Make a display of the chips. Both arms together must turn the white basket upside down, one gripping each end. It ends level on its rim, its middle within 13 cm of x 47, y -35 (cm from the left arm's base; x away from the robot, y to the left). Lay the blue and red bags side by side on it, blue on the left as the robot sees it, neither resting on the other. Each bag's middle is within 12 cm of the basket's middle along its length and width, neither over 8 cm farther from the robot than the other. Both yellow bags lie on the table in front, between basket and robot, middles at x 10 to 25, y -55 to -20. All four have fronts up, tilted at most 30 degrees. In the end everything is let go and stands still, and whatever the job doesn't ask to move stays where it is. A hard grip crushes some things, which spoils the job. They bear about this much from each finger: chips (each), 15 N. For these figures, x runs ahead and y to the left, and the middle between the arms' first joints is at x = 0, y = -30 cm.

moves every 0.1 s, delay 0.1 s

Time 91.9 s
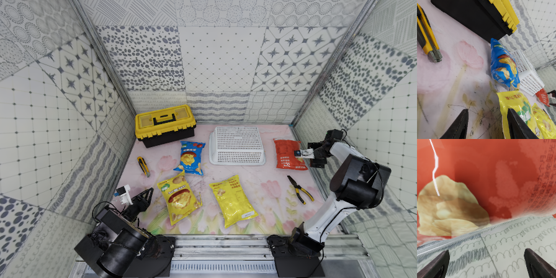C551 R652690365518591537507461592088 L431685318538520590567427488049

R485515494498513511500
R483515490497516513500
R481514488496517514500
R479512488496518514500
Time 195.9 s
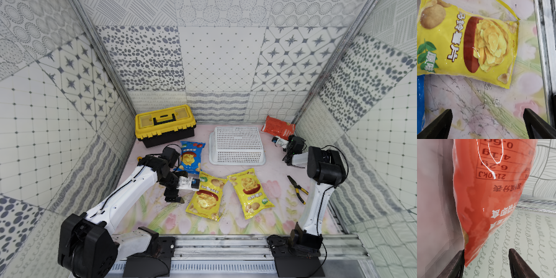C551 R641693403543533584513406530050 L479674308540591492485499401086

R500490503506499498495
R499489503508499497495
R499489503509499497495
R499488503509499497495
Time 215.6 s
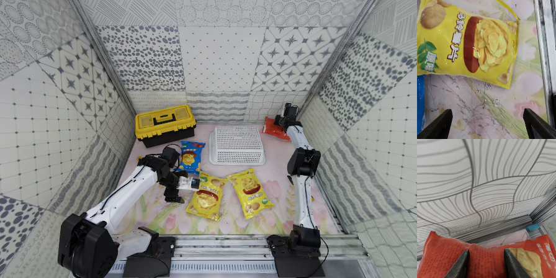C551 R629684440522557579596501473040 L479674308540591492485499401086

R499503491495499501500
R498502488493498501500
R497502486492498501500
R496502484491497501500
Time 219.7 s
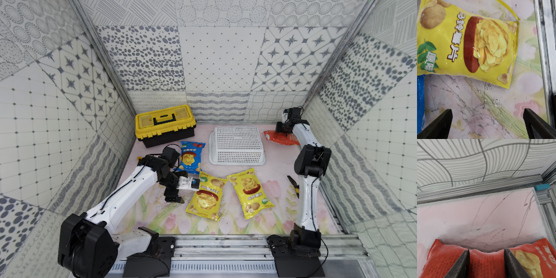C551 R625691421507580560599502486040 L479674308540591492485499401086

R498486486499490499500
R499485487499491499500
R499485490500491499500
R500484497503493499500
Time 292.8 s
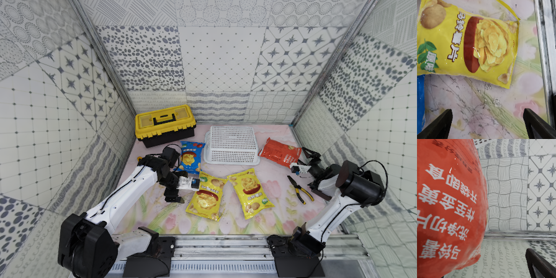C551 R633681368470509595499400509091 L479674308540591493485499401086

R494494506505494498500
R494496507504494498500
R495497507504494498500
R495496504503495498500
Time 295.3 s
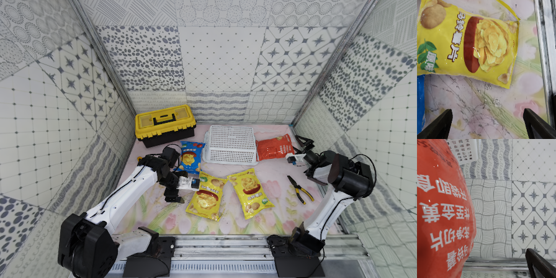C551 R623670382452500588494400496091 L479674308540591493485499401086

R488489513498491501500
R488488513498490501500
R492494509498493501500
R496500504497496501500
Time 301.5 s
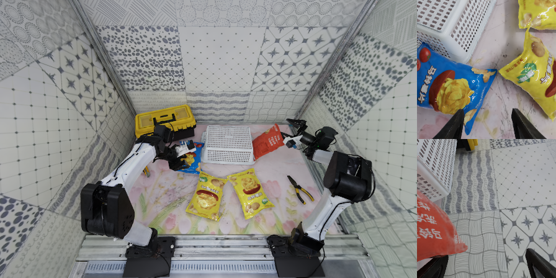C551 R605650391430503571504400508091 L479666346557580518533497406057

L509495551505487491495
L511494555506486491495
L510493551507487491495
L512495551507488492495
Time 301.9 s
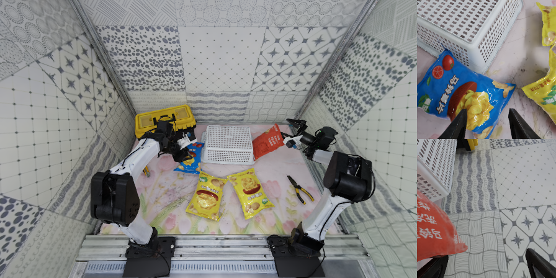C551 R605650391430503571504400508091 L481667358559577526544497410050

L514497551507488492495
L517502553507488492495
L519507551508488493495
L515504538507491495495
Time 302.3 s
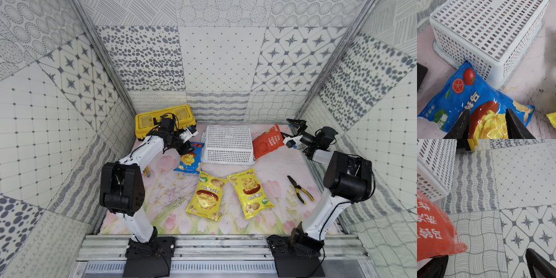C551 R605650391430503571504400508091 L484669371560572534554495416043

L514505535508492496495
L512504534508492497495
L512507533507493498495
L510506526506494499495
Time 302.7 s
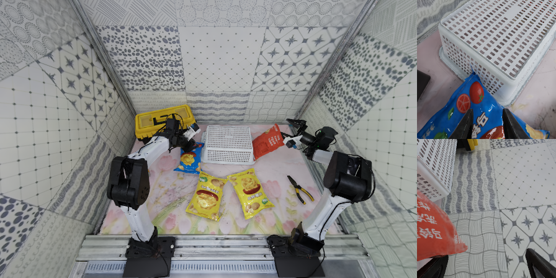C551 R605651391430503571504400508091 L488673378560569540559495419036

L508503523506495499495
L508500522507496499495
L508502520506497499495
L508505518505497500495
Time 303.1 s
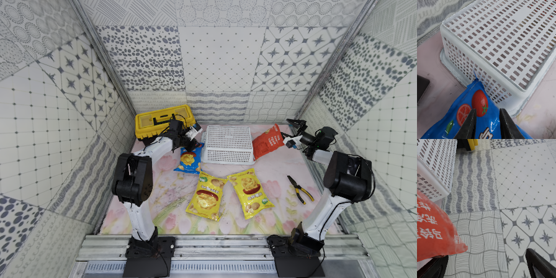C551 R605651391430503571504400508091 L491676381560568543561495421029

L507503517505497500495
L507501517506497500495
L507501517506497500495
L506502517506497500495
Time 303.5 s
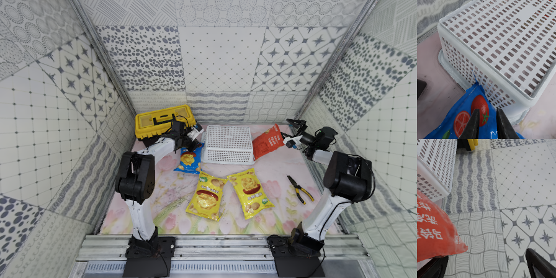C551 R605651391430503571504400508091 L493679383560567544562496422021

L505501515505498500495
L503500513504498500495
L502498512504498500495
L502497511505498500495
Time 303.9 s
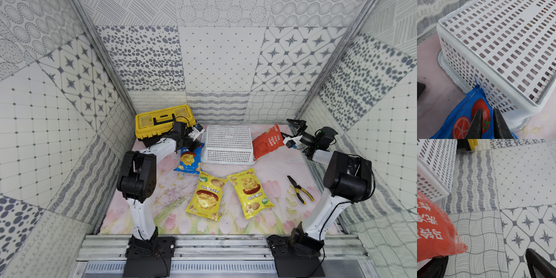C551 R605651391430503571504400508091 L493680384559567544563496422015

L502496511505499500495
L502497511504499500500
L502498509503499500500
L501499506
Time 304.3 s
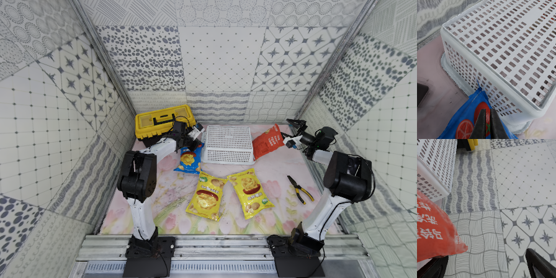C551 R605651391430503571504400508091 L493679386559566546563497423008

L501498503
L501498502
hold
hold
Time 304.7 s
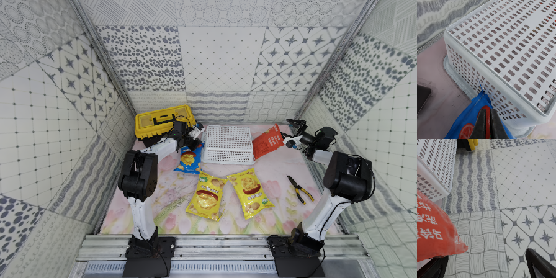C551 R605651391430503571504400508091 L494679387559565548564499423008

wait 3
L503502500
R500499500 L507502501501500500500
L510503502
L511502503
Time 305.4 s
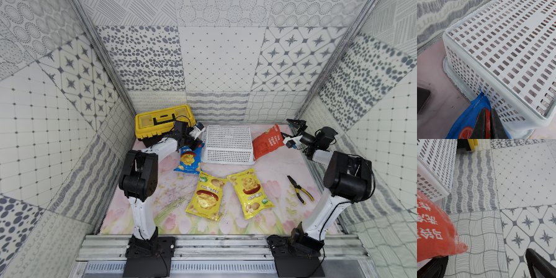C551 R605651391430503571504400508091 L495679387559565548564499423008

L509502503
L507501504
L505500504
L504500503
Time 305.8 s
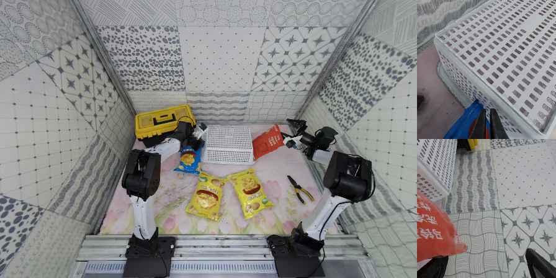C551 R605651391430503571505400508091 L499680388559565548564499423008

R498498500 L502500502
R496497500
R493496500
R489495500500499500500
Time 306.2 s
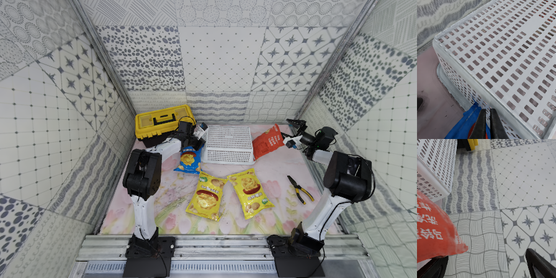C551 R605651391430503571505400509091 L499680388559565548564499423008

R486493500
R485491499501498500500
R484490498
R483489497
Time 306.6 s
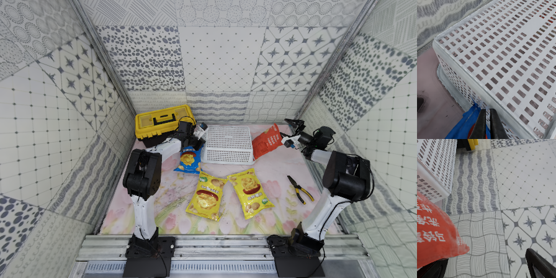C551 R603651392430503571505401509091 L499680388559565549564500423008

R481488497
R479487496501497500500
R479489496501496500500
R480491496500496500500
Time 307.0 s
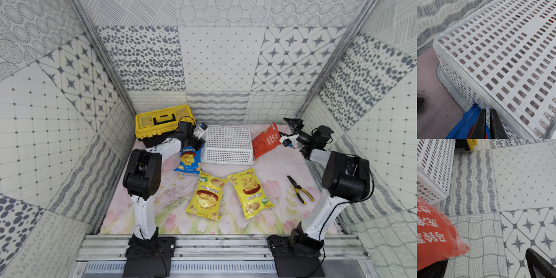C551 R601650392430503572505400508091 L499680388558565549564500423008

R482493496499496500500
R481493496499496500500
R480494496499496501500
R480495496499496500500
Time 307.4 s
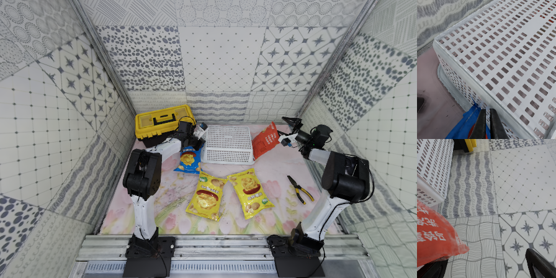C551 R598648392430502571504400508091 L499680388558565549564500423008

R483496495499497500500
R485498495498497501500
R487499495498497501500
R488500495498497501500
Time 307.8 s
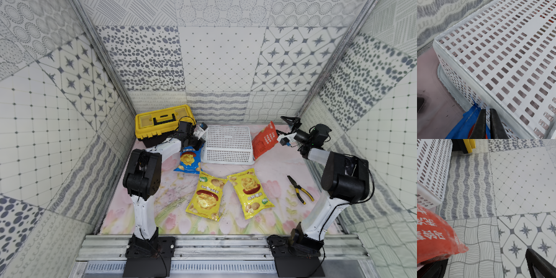C551 R597647392430502571504400507091 L499680388558565549564500423008

R488500495498497501500
R488500495498497501500
R489500496498497501500
R492502497498497501500
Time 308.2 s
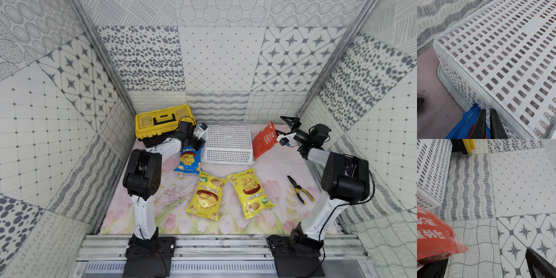C551 R595646391429502571504400506091 L499680388558565549564500423008

R496504498497498501500
R498505498497498501500
R498504498497498501500
R498504498
R498503498
R498503498
R498503499
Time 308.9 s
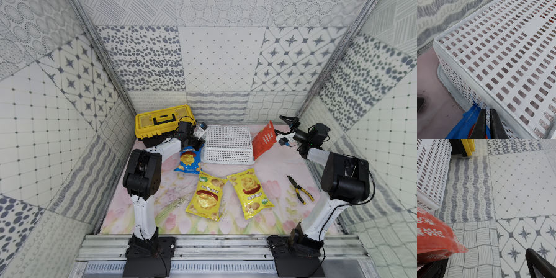C551 R594646391429502570504400507091 L499680388558565549564500423008

R499503499
R499503499
R499503499
R499503500
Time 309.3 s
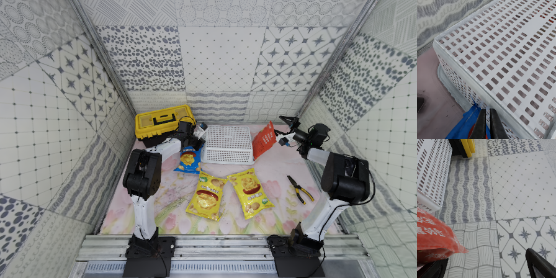C551 R594646391428502570504400507091 L499680388558565549564500423008

R500502500
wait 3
R500502501
R500502501
R500502501
R500502501
R501502501
R498502501
R495502501
R493503501
R491503501
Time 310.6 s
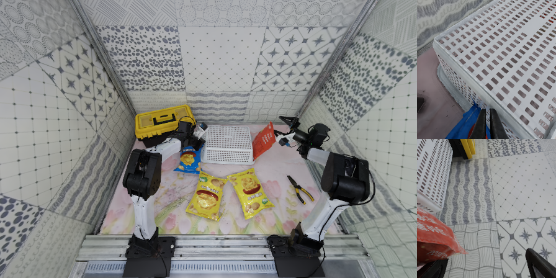C551 R593646391428502569504400507091 L499680388559565549564500423008

R490504501
R491506501
R492508501
R493510501499503500500
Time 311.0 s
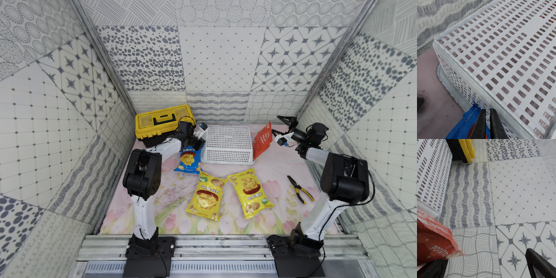C551 R590645390426502567504400506091 L499680388559565549564500423008

R495511502498503500500
R496511502498503500500
R498512502497502500500
R499512502497502500500
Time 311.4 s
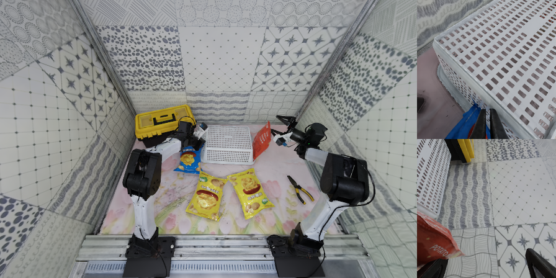C551 R589644390427501568504400505091 L499680388559565549564500423008

R499512502497502500500
R499512502497502500500
R499512502497502500500
R500512502497502500500
R500513502497502500500
R499512502497502500500
R500512502497502500500
R500512502497502500500
R500512502497502500500
R499508503497502500500
R499504503497502500500
R497504504497502500500
R497504505498502500500
R496504506498503500500
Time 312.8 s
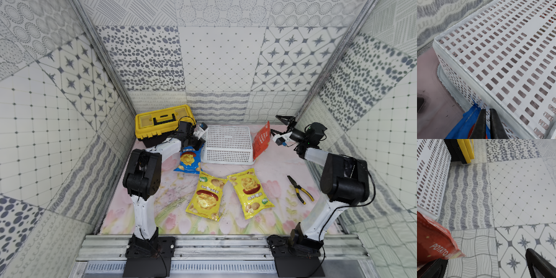C551 R588644390426501568504400506091 L499680388559565549564500423008

R496505507499503500500
R495505508498503500500
R495506508498503500500
R498506508498504500500
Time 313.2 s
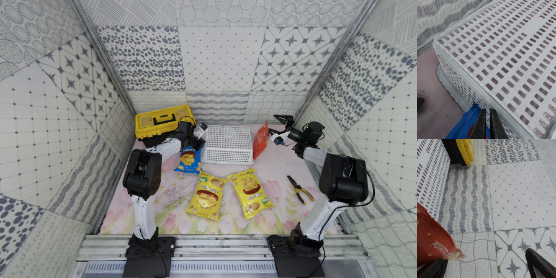C551 R584643391425501566504400506091 L499680388559565549564500423008

R502507508498505500500
R507507508498506500500
R509508507498506500500
R510507507498506500500
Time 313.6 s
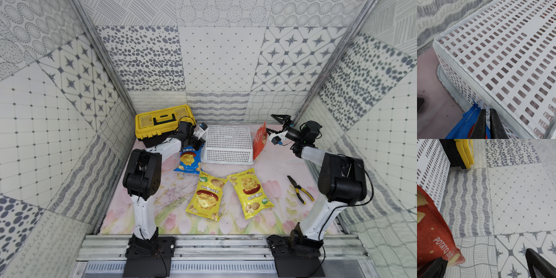C551 R582643391424501566504400507091 L499680388559565549564500423008

R510507507499506500500
R509506506499505500500
R508506505499504499500
R507505504500503499500
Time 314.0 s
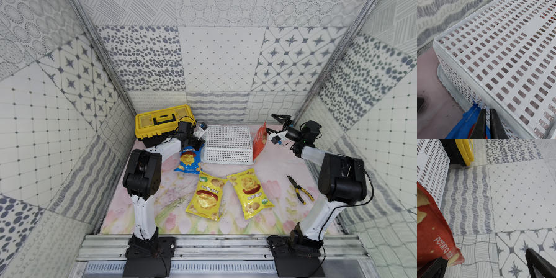C551 R583644392426502568504400508091 L499680388559565549564500423008

R505504503
R504504502
R503503501
R502503501
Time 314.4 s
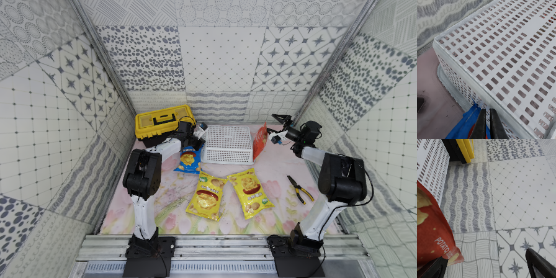C551 R584644392427502569504400508091 L499680388559565549564500423008

R502503501
R501503501
R501503501
R500503501
R501503501
R501503501
R501503501
R500503501
R500503501
R498503502
R497503503
R496503504
R494503505
R492503505
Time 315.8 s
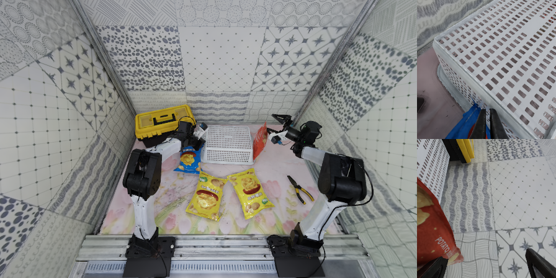C551 R584644392427502569504400507091 L499680388559565549564500423008

R491503505
R491504505
R491504506
R493504505
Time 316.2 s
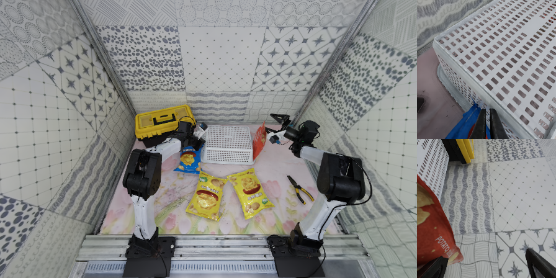C551 R582644393427502568503400506091 L499680388559565549564500423008

R495504504
R497504503
R498503503
R498503503
R498503503
R498503502
R498503502
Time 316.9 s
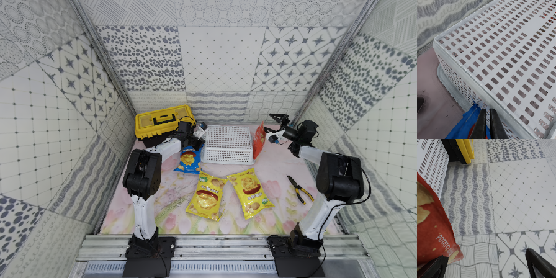C551 R581644394427502568503400506091 L499680388559565549564500423008

R498503502
R498502502
R501500502
R503494502
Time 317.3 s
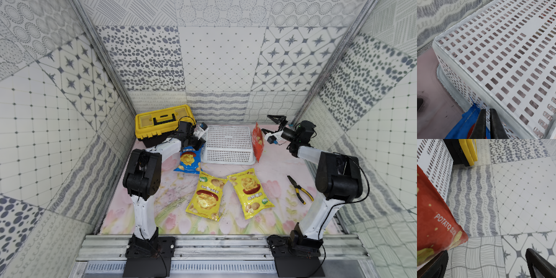C551 R580650394426506567504401514091 L499680388559564548564499423008

R502474500509501499500
R501465500513500498500
R501465499513500498500
R500466499512500499500
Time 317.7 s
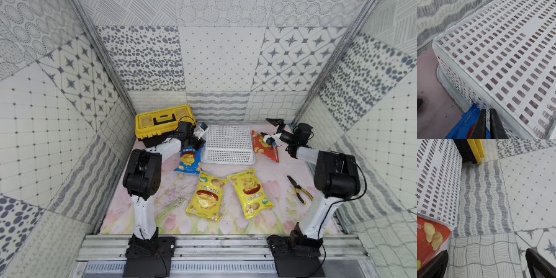C551 R580654395427509568505402519091 L499680388559564548564499423008

R500470499510500499500
R499479500507500499500
R500490500
hold
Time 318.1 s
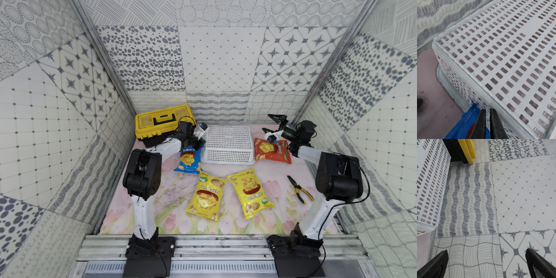C551 R580645394428503569503400507091 L499680388559564548564499423008

R500505500
R499505500
R500505500
R500505500
R500505500
R500505500
R500505500
R500504500
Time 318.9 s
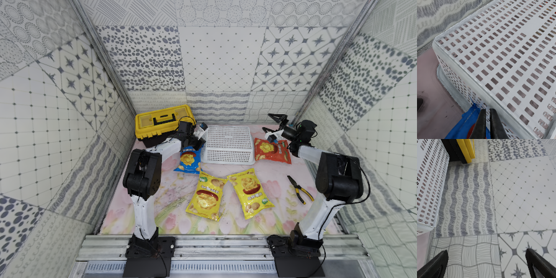C551 R580645394428503569504400508091 L499680388559565548564499423008

R500504500
R500503500
R500503500
R500503500
R501502498496500501495
R501502496491501502495
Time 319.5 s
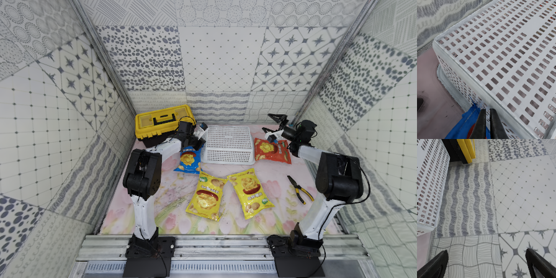C551 R580646394428503569504400509090 L499680388559565549564499423008

R501501494488502503500
R500496492487503503500
R500494490487503503495
R501497489486504503495
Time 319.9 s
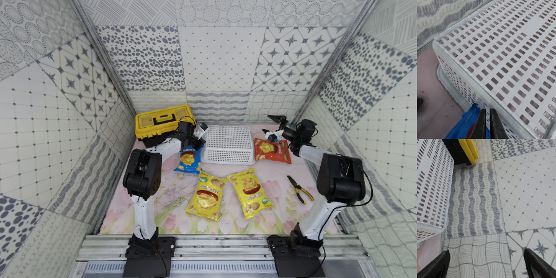C551 R580647393428509569507402520086 L499680388559565549564499423008

R502502489484504503495
R502505489483505503500
R501507488483505503495
R501506488483506503495
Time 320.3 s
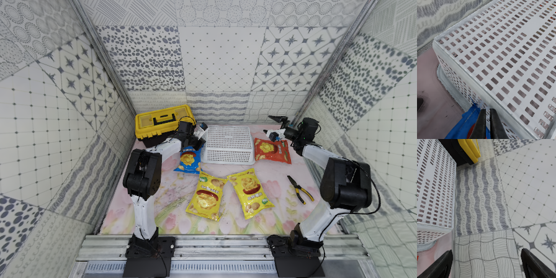C551 R581646391431517570510406533079 L499680388559565549564499423008

R502506487483506503495
R502506487483506504495
R501507487482506504495
R501507486482507504495
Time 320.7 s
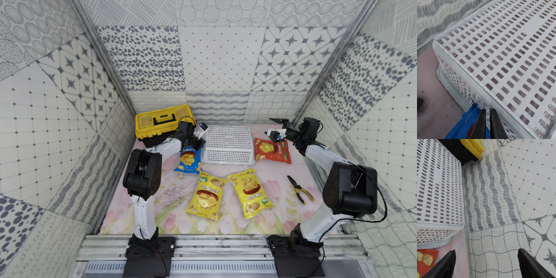C551 R582647387434526571515413546072 L499680388559565549564499423008

R501506486482507504495
R500504486483507504495
R499504485483508504495
R498504485483508504495
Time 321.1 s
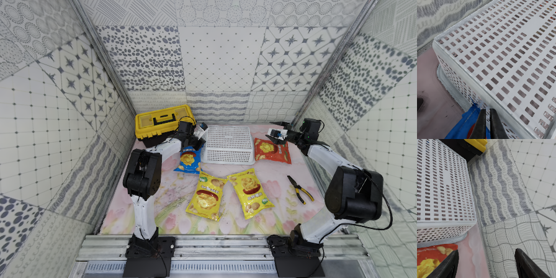C551 R583650383439537570524424561064 L499680388559565549564499423008

R498504484483509504495
R498504484483509504495
R498507484482510504495
R498509483481510504495
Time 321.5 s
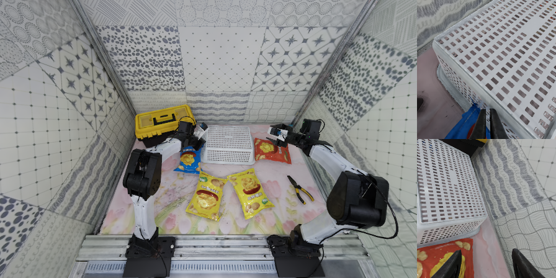C551 R583652380443545569531435569058 L499680388559565549564499423008

R499510482481511504495
R499509482481512504495
R499509482482513504495
R499511481482513504495
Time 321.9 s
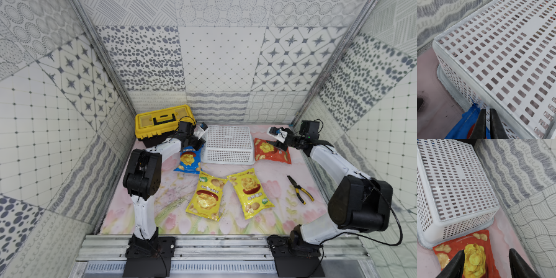C551 R583656374450557565543452576050 L499680388559565549564499423008

R499513481483513504495
R500515480482513504495
R499518481482513504495
R499517482483513503495
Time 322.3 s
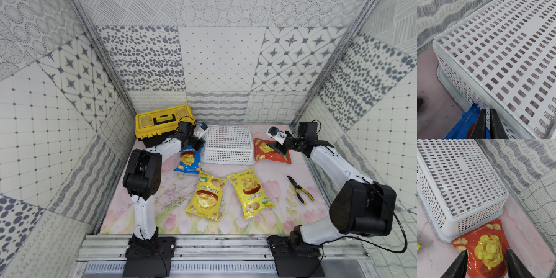C551 R584660370456566560555467577043 L499680388559565549564499423008

R499517482485513503495
R499517481485513503495
R499518482486513503495
R499519484487513503495
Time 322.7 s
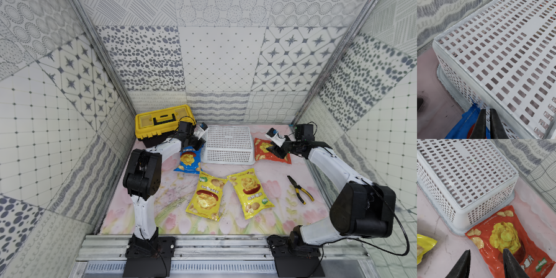C551 R584665365461573556564479574037 L499680388559565549564499423008

R498521484487513503495
R499521484488514502495
R498522485489513502495
R499523486489513502495
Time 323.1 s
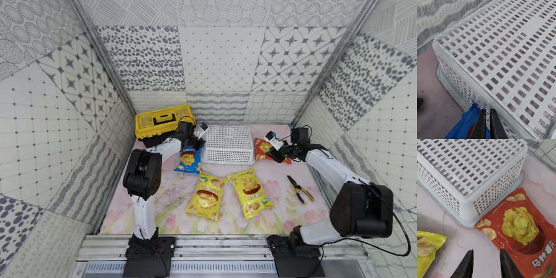C551 R584672361466580550574490566030 L499680388559565549564499423008

R499523487490513502495
R499523489491512501495
R498517492494509501495
R498515496496507500495
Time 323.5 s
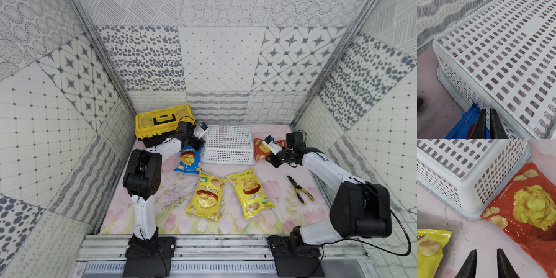C551 R583679356471585544582499557023 L499680388559565549564499423008

R499514499498505500495
R499515500498503500495
R498515500498502500495
R498515500498502500495
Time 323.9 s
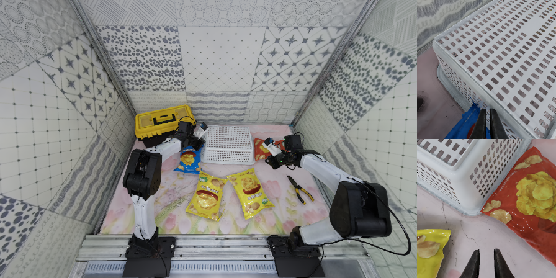C551 R584683355474587543586501552015 L499680388559565549564499423008

R497515500498502500495
R497515499
R497515499498501500500
R497512500
